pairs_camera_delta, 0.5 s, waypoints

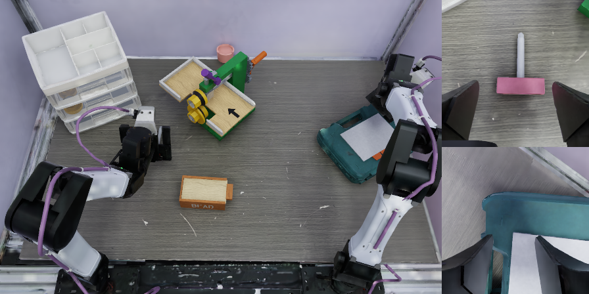R 481 -114 1085, 46 -2 89, 57 77 -28, 47. L -201 -15 1067, 4 -52 85, 100 4 -2, 83. Camera 980, 0 -49 -87

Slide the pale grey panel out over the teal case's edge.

R: position x=+52 y=+27 z=-9 rotation rx=-1.7 ry=+10.9 rz=-1.0 grip=+1 | L: position x=+5 y=+2 z=-3 rotation rx=-0.5 ry=+0.3 rz=+1.2 grip=+1
